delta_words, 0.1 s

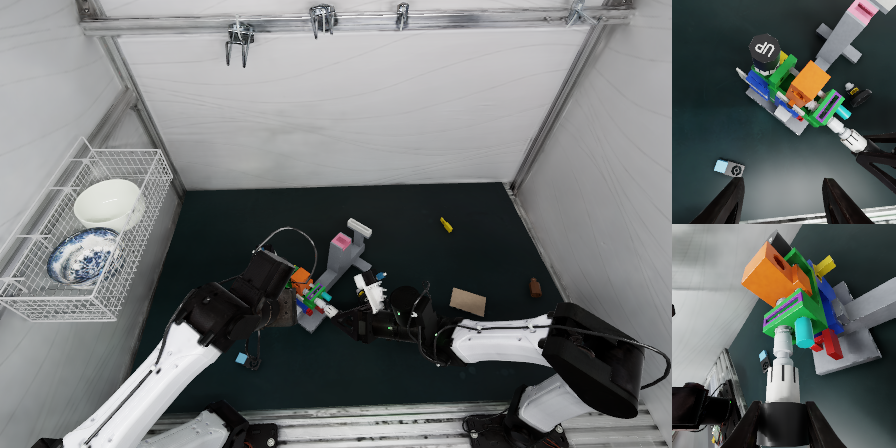R 7 748 347, -89 36 29, 46 70 54, 30. L -123 651 334, 9 84 53, 99 -10 -1, 59. Camera 875, 0 77 64, 100 1 0

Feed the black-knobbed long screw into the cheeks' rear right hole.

R left 5 up 1 away 4 tipaway 0 close 13 L right 0 tipaway 0 close 1
